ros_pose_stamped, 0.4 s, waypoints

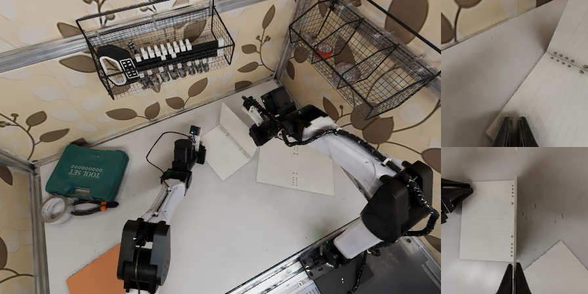R 447 -244 143, 46 20 -87, 23 -97 -10, 2. L 555 -72 15, 63 -55 -54, -66 -75 1, 12. Camera 170 16 766, 40 -19 -90, -43 -90 1
right_pose: {position: {x: 0.4468, y: -0.2438, z: 0.1426}, orientation: {x: -0.961, y: -0.099, z: -0.246, w: 0.076}}
right_gripper: {position: 0.0023}
left_pose: {position: {x: 0.5548, y: -0.0721, z: 0.0152}, orientation: {x: 0.824, y: -0.307, z: 0.446, w: 0.169}}
left_gripper: {position: 0.0121}

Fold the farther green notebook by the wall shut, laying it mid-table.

right_pose: {position: {x: 0.4385, y: -0.2061, z: 0.1398}, orientation: {x: -0.953, y: -0.135, z: -0.264, w: -0.057}}
right_gripper: {position: 0.0159}
left_pose: {position: {x: 0.5476, y: -0.0671, z: -0.0130}, orientation: {x: 0.833, y: -0.306, z: 0.431, w: 0.162}}
left_gripper: {position: 0.0116}
